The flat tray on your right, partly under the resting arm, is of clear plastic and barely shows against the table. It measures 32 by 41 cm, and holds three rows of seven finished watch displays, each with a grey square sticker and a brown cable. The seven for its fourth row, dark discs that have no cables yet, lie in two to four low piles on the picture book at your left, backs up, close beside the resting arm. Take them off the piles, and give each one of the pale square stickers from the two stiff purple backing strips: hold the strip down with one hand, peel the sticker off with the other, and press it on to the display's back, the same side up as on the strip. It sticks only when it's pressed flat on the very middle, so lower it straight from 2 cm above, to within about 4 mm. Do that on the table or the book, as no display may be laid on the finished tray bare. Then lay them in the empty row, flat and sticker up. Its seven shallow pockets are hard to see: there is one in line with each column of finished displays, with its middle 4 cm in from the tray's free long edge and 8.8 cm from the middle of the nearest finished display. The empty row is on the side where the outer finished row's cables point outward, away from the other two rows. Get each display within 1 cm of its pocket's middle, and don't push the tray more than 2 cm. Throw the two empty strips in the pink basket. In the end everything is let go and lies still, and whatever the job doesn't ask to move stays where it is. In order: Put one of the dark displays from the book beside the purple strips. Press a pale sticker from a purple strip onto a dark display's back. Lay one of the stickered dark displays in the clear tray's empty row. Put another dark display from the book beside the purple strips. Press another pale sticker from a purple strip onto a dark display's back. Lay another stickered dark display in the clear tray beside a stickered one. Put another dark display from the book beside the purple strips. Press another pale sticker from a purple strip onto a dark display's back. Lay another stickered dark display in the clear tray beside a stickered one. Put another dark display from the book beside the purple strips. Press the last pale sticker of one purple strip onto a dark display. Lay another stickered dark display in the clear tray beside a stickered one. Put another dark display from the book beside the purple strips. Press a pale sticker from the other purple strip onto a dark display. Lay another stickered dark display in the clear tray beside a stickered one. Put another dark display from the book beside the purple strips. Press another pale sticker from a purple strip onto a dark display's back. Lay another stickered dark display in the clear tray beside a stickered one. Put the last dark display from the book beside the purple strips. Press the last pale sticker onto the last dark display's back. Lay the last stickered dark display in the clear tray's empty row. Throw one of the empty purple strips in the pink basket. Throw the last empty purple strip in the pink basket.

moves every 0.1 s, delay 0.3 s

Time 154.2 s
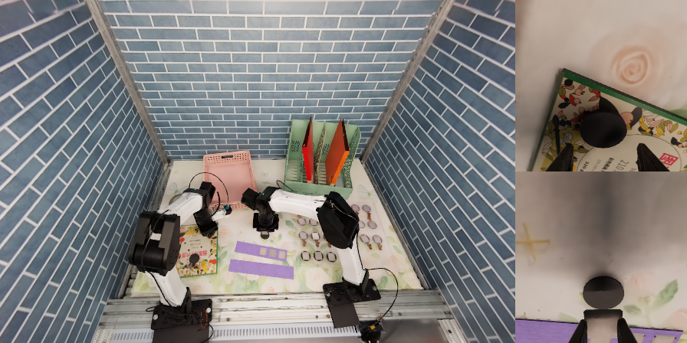C549 R510714350501600501600499497023 L450713353501600500554499416049

R502512497 L500509496
R502512497 L499509496
R502512497 L499510495
R503513497 L499511495
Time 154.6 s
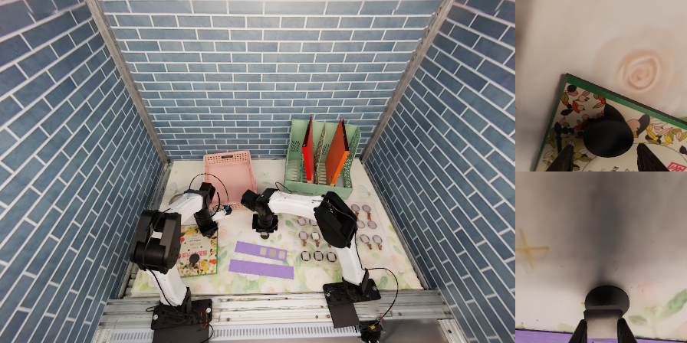C549 R509716351501600501600499497023 L450715354502600500554499416049

R503510497 L499510494
R502507497 L499508495
R502505497 L499507495
R503504497 L499507495
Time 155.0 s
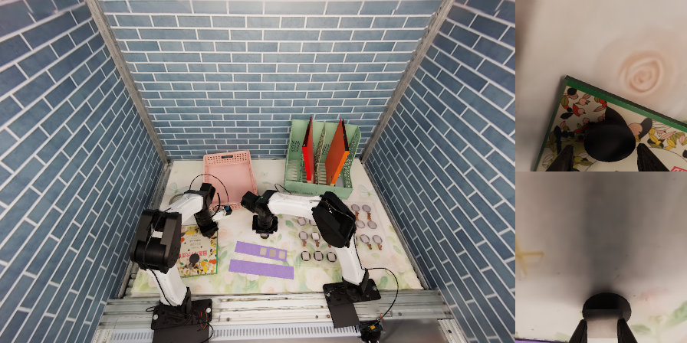C549 R509719351501600501600499497023 L450716354502600501554500416049

R503504497 L499507495
R503504496 L499505495
R503504497 L500503497
R502503497
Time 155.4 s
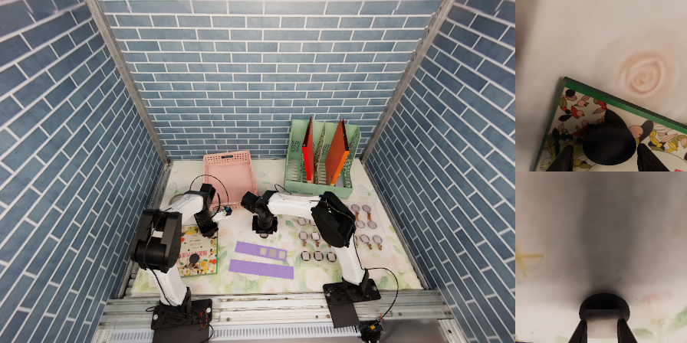C549 R509719351501600502600499497023 L450717353502600500554499416049

R501502498
hold
hold
R501503498499500499500
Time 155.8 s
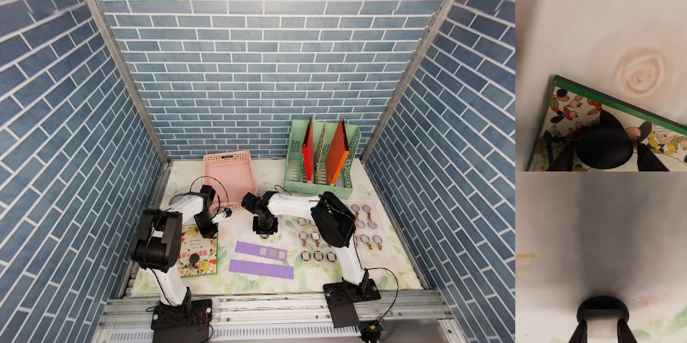C549 R510720350502600501600499497023 L449718352501600499554499416049

R502505498
R502507498498500498500
R502507498
R501506499 L500500500500500500495
R501506499 L500500500500500500495
R501506499 L500500500500500500492
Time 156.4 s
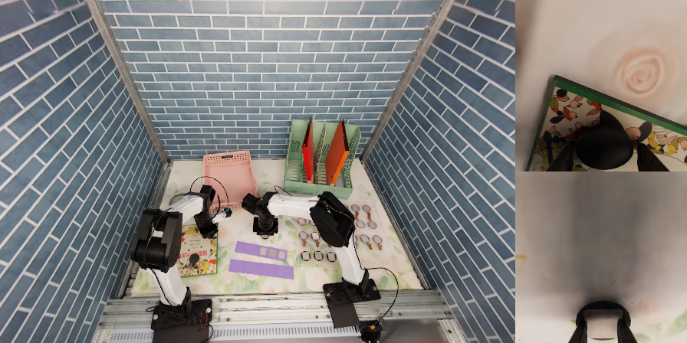C549 R510721350502600500600498497023 L449718352501600499554499416049

R501506499 L500500500500500500492
R501506499 L500500500500500500492
R501505499 L500500500500500500492
R501505499 L500500500500500500492
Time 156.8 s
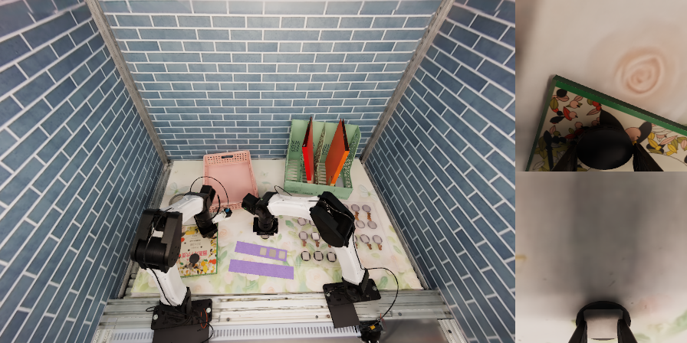C549 R510721350502600500600498497023 L449718352501600499554499416041

R501505499 L500500500500500500495
R501505499 L500500500500500500506
R501505499
R501505499
